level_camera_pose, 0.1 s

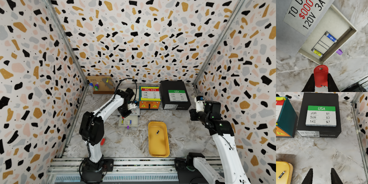R 370 652 372, 0 70 71, 100 -1 1, 30. L -86 779 404, -1 100 -1, 62 0 -78, 21. Camera 905, 1 78 63, 100 -2 0
R593663343500570571600499501030 L479695351499600499562500422021

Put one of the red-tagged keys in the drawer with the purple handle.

L481695352499600500540500409017
